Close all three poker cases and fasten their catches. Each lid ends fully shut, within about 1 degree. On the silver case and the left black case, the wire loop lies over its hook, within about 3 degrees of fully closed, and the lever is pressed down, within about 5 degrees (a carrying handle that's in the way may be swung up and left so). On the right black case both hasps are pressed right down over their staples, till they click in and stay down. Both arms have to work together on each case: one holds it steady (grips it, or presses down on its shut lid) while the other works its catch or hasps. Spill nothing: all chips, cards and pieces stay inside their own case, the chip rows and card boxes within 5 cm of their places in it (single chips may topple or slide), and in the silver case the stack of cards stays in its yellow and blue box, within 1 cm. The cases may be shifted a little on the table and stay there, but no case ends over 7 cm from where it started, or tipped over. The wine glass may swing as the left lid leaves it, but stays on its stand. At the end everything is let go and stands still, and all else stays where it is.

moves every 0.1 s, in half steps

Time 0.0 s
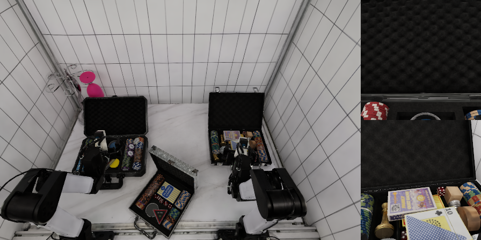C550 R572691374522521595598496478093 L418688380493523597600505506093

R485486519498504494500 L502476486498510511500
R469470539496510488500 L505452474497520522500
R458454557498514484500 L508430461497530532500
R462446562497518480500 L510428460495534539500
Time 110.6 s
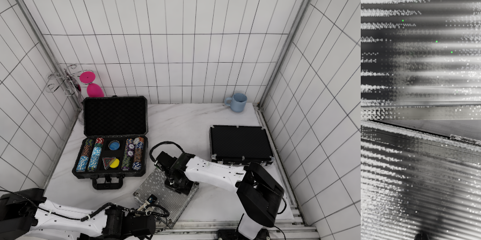C550 R501703326493599507591510459000 L470718300527589538580502440034

R551576461478496471500 L514504512
R549576462479496473500 L511504512
R549576462479496473500 L509502508
R549576462479496473500 L506500505
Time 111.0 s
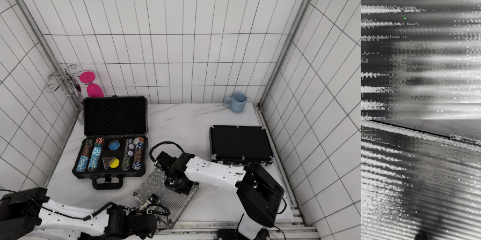C550 R501703326493599507591510459000 L471719301528588538580501439034

R551576461478496471500 L505498506
R551576461478496471500 L504500505
R551576461478496471500 L502500506
R549576462479496473500 L504500505
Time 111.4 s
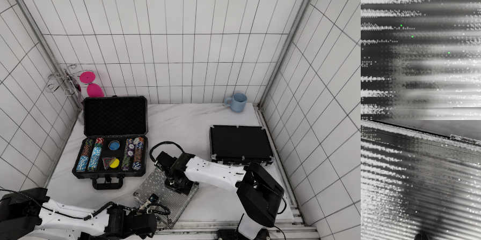C550 R501703326493599507591510459000 L471719301528588538580501440034

R549576462479496473500 L502498503
R551576461478496471500
R551576461478496471500
R551576461478496471500
R549576462479496473500
R549576462479496473500
R549576462479496473500
R551576461478496471500
R551576461478496471500 L500500500501498502495
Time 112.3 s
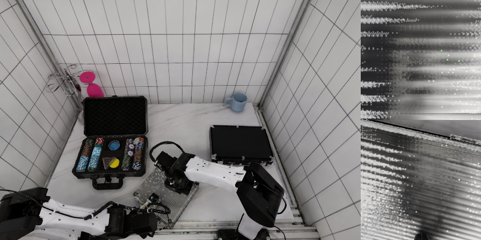C550 R501703326493599507591510459000 L472718302528588538580500440033

R551576461478496471500 L500500500500498500495
R551576461479496473500 L498502501501498502495
R549576462479496473500 L494504499501498502495
R551576461478496471500 L494502499501498502495
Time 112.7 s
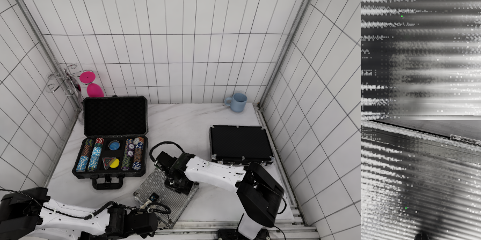C550 R501703326493599507591510459000 L472718302528588538580501440026

R551576461478496471500 L497502500500500500495
R551576461478496471500 L498502501500500500495
R549576462479496473500 L500502500500500500495
R549576462479496473500 L500502497499500498495
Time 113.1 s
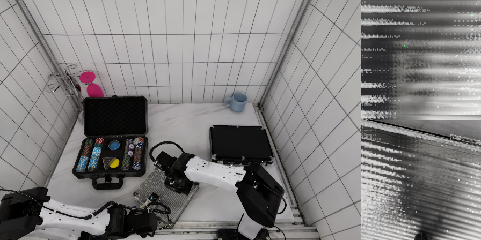C550 R501703326493599507591510459000 L471718302527588539581502441020

R549576462479496473500 L502502496499500498495
R551576461478496471500 L503502498499500498495
R551576461478496471500 L502502499499500498495
R551576461478496471500 L502502499499500498509
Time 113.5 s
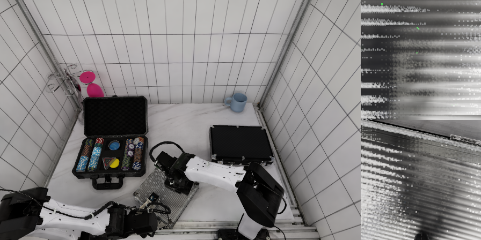C550 R501703326493599507591510459000 L471718302526588539581502441020

R551576461479496473500
R549576462479496473500
R551576461479496473500
R551576461478496471500
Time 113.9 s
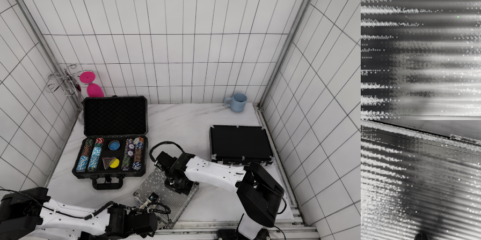C550 R501703326493599507591510459000 L472718302527588539581502441020

R551576461478496471500
R551576461478496471500
R551576461479496473500
R549576462479496473500
R551576461478496471500 L498500497
R551576461478496471500 L496498495
R551576461478496471500 L495496494
R549576462479496473500 L493494490
R549576462479496473500 L492490489
R549576462479496473500 L492488489
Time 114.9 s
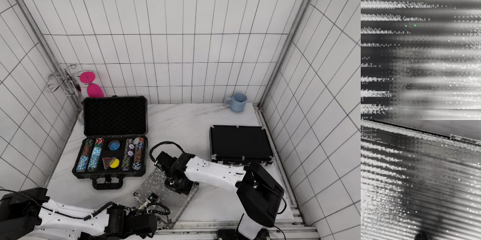C550 R501703326493599507591510459000 L471718302527588539581502441020

R551576461478496471500 L494486492
R551576461478496471500 L496484495
R551576461478496471500 L498486497
R551576461478496471500 L498486497
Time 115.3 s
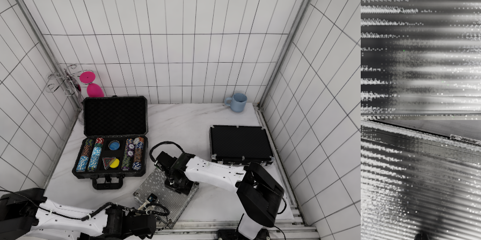C550 R501703326493599507591510459000 L471718301527588539581501441020

R549576462479496473500 L498488497
R549576462479496473500 L499488498
R549576462479496473500 L499488498
R551576461478496471500 L499488498
R551576461478496471500 L499490498
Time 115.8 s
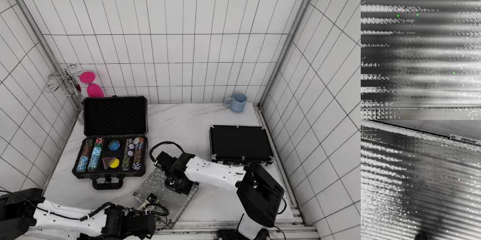C550 R501703326493599507591510459000 L470717301527588538581501441020

R551576461478496471500 L500492500
R551576461479496473500 L501494502
R549576462479496473500
R551576461479496473500
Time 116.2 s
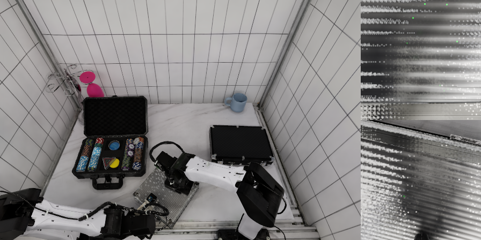C550 R501703326493599507591510459000 L470716300527588538581501441020

R551576461478496471500
R551576461478496471500
R551576461478496471500
R551576461478496471500
R549576462479496473500 L501498502508500494500
R549576462479496473500 L501498502514500489500
R549576462479496473500 L502498503521500484500
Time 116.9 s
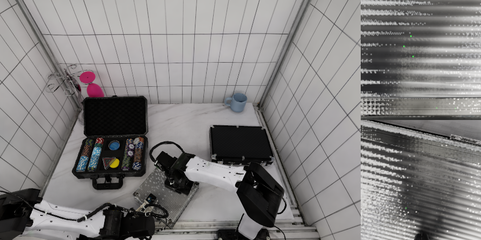C550 R501703326493599507591510459000 L470716300529586542581501441020

R551576461478496471500 L502500503525500481500
R551576461478496471500 L504500505529500478500
R551576461478496471500 L504500505532500476500
R551576461479496473500 L505502506531500474500
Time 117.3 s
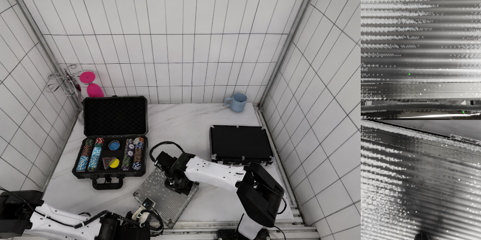C550 R501703326493599507591510459000 L471716301537576553581502441020

R549576462479496473500 L505502506532500473500
R551576461478496471500 L505502506529498475500
R551576461478496471500 L505502506527498477500
R551576461478496471500 L505500506518498484500
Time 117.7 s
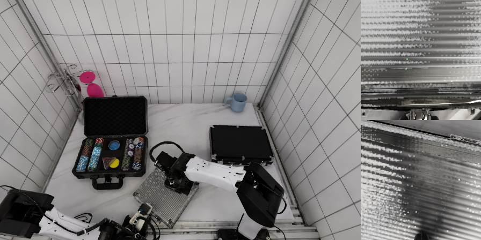C550 R501703326493599507591510459000 L471717301543565562580503441020

R549576462479496473500 L504496505510498487500
R549576462479496473500 L504494505506498491500
R549576462479496473500 L504494505504498492500
R551576461478496471500 L504496505504498492500
